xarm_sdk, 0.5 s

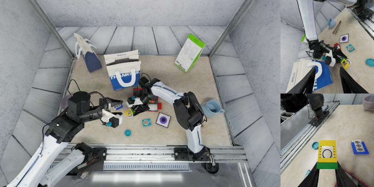R 236 41 85, -52 64 -56, 84 50 -22, 36. L 195 97 277, 34 -81 -47, -71 11 -70, 56. Camera 0 0 850, 43 0 -90, 0 -100 0
right.set_servo_cartesian([235.7, 40.8, 85.1, -158.8, -53.2, 103.4])
right.set_gripper_position(333)
left.set_servo_cartesian([194.7, 96.7, 276.9, -124.0, -32.4, -137.2])
left.set_gripper_position(517)

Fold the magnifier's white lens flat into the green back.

right.set_servo_cartesian([230.4, -15.6, 99.5, -126.3, -59.9, 68.7])
right.set_gripper_position(0)
left.set_servo_cartesian([204.4, 59.9, 189.6, -116.7, -24.8, -149.1])
left.set_gripper_position(523)
